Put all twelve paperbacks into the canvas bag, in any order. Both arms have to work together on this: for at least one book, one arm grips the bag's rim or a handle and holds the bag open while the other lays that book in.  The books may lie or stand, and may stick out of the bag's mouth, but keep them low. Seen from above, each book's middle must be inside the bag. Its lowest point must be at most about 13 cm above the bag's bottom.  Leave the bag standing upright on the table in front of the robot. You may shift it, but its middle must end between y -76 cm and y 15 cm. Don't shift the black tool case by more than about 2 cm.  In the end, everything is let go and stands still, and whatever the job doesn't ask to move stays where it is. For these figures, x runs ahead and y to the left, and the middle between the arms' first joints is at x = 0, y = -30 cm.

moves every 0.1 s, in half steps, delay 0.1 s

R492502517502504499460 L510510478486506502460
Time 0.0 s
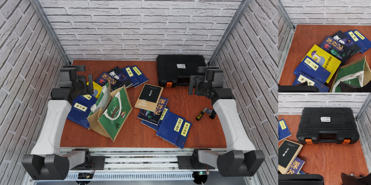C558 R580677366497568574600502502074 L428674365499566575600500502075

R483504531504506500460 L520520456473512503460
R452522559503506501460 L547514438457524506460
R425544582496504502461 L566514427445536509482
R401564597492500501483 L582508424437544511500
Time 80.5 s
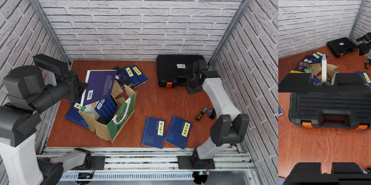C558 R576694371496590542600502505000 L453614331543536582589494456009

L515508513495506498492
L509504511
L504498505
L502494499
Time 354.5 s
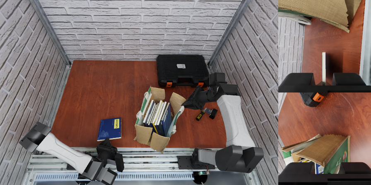C558 R558677341453582534568558454011 L460708307534546582508585448006

R501504502496504500490 L492508497
R501504502496504500490 L494510496
R501504502496504500490 L494510496
R503504501496504500490 L496510495
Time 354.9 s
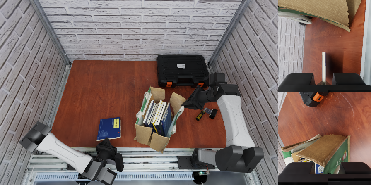C558 R558677341453582534568558454011 L460707307534546582508585449006

R501504502496504500490 L496510495
R500504500496504500490 L495510498
L495508498
R501504502496504500490 L495508498
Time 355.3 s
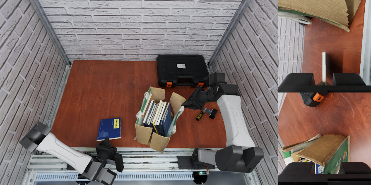C558 R558677341453582534568558454011 L460708307533547582508585448006

R501504502496504500490 L496506500
R501504502496504500490 L496504500
R500504500496504500490 L498502501
R501504502496504500490
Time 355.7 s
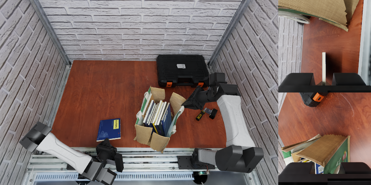C558 R558677341453582534568558454011 L459708306533548581507584447006

R501504502496504500490
R501504502496504500490
R501504502496504500490
R501504502496504500490
R501504502496504500490
R501504502496504500490 L500478504502498495495
R501504502496504500490 L497458508502494490495
R501504502496504500490 L510412509495488469495
R501504502496504500490 L527372506490484448495
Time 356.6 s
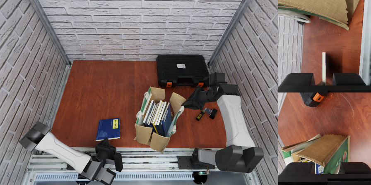C558 R558677341453582534568558454011 L459705307533549581510584446006

R501504502496504500490 L542340505485480428495
R501504502496504500490 L544326506486476423495
R503504501496504500490 L542324510486474423495
R501504502496504500490 L540322511485472421495
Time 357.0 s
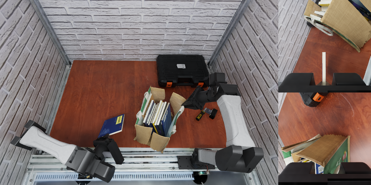C558 R558677341453582534568558454011 L467676306543544579550561439006

R500504500496504500490 L538324512487472421495
L536324512485470421495
R500504500496504500490 L538328512485470421495
R501504502496504500490 L536330512483470422495
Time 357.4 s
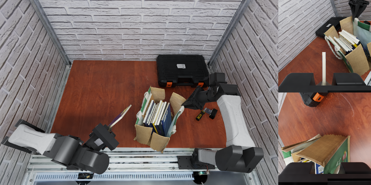C558 R558677341453582534568558454011 L472652307548536580573534441006

R503504501496504500490 L538336512481472423495
R503504501496504500490 L541340508481476423495
R500504500496504500490 L562370507479480433495
L587398507478484442495
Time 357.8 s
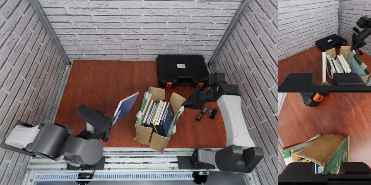C558 R558677341453582534568558454011 L481627308549526583586499449006

L621442512479486457495
R501504502496504500490 L651474509478492466495
R501504502496504500490 L669500510477494473495
R501504502496504500490 L671508511477494477495
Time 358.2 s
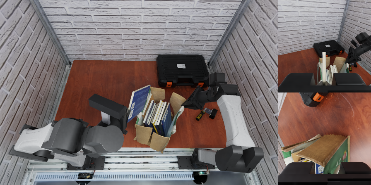C558 R558677341453582534568558454011 L498626311544529585590491457006

R501504502496504500490 L656500511478494475495
R500504500496504500490 L636492511480494474495
R501504502496504500490 L598482509486494473495
R501504502496504500490 L565476508491496475495
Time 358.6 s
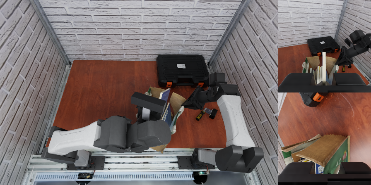C558 R558677341453582534568558454011 L522630313542535584591485461006

R501504502496504500490 L530476504494496481495
R501504502496504500490 L512476503495498485495
R501504502496504500490 L506478504495498485495
R501504502496504500490 L505484502497498488495
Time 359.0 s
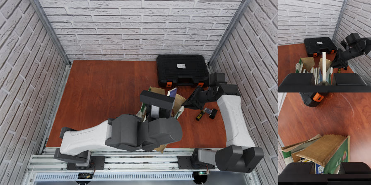C558 R558677341453582534568558454011 L525628313542535584591482462006

R501504502496504500490 L505486502497498488495
R501504502496504500490 L507484501497498488495
R501504502496504500490 L507486501497498488495
R501504502496504500490 L507490501498500490495
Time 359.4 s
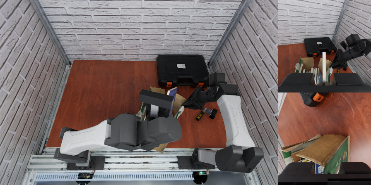C558 R558677341453582534568558454011 L525627314543534584590478463006

R501504502496504500490 L504496500
R501504502496504500490 L504498500
R500504500496504500490 L502496499
R501504502496504500490 L502498499
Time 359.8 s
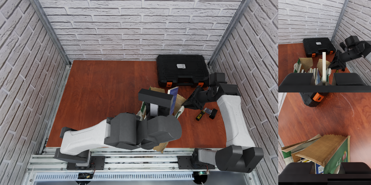C558 R558677341453582534568558454011 L526627314543534583590477463006

R503504501496504500490 L498496501
R501504502496504500490 L496494500
R500504500496504500490 L494490501
L492488501
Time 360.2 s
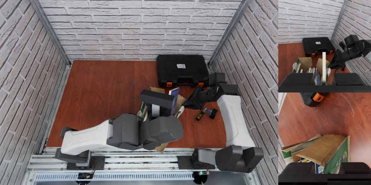C558 R558677341453582534568558454011 L527628314543534583590477463006

R501504502496504500490 L492490501
R501504502496504500490 L496494500
R501504502496504500490
R501504502496504500490
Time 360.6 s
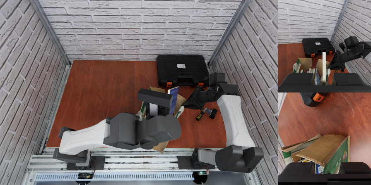C558 R558677341453582534568558454011 L526627314544534583590476463006

R501504502496504500490
R501504502496504500490 L506518495494506507495
R501504502496504500490 L513538490485510511495
R501504502496504500490 L521570493473514519495
R501504502496504500490 L528600499466516526495
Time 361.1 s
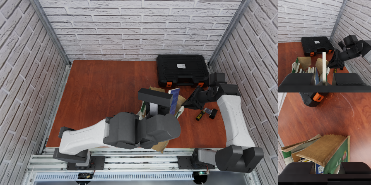C558 R558677341453582534568558454011 L526628313546538580588474461006

R501504502496504500490 L538632503456518533495
R501504502496504500490 L547652503450520535495
R501504502496504500490 L548658505446520535495
R501504502496504500490 L544654506444518532495
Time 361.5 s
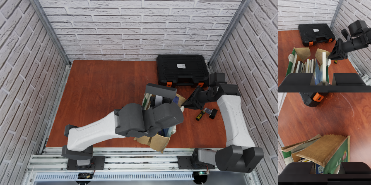C558 R558677341453582534568558454011 L531643318546557568589476461006

R501504502496504500490 L536642508446516526495
R500504500496504500490 L532632508449516523495
R500504500496504500490 L527620507454516519495
R501504502496504500490 L528612509459514516495
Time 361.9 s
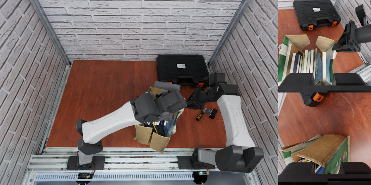C558 R558677341453582534568558454011 L534661324541576550590476463006

R501504502496504500490 L525604513465512515495
R501504502496504500490 L524596515469510514495
R501504502496504500490 L517580514477508512495
R501504502496504500490 L512566512483504512495
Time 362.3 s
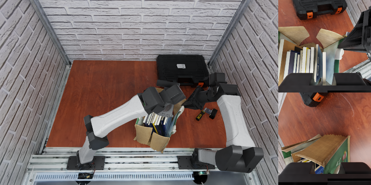C558 R558677341453582534568558454011 L536671328538583540590476465006

R501504502496504500490 L508546503489504509495
R501504502496504500490 L507538497492504508495
R501504502496504500490 L506534495492504508495
R501504502496504500490 L505532498494504507495
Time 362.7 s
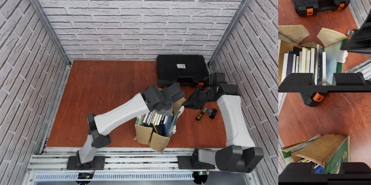C558 R558677341453582534568558454011 L536673329537584539591476465006

R501504502496504500490 L505532498494502507495
R501504502496504500490 L505534498494502507495
R501504502496504500490 L505532496494502507495
R501504502496504500490 L503528497494502507495
R501504502496504500490 L501516497495500504495
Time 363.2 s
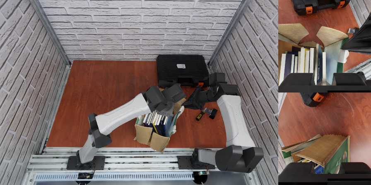C558 R558677341453582534568558454011 L537675329536585538590477464006

R501504502496504500490 L500514496
R501504502496504500490 L500512496
R501504502496504500490 L499512494
R501504502496504500490 L499512494
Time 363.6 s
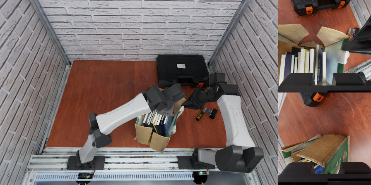C558 R558677341453582534568558454011 L537675329536585538591477465006

R501504502496504500490 L498510495
R501504502496504500490 L498510495
R500504500496504500490 L497508493
R501504502496504500490 L497508493
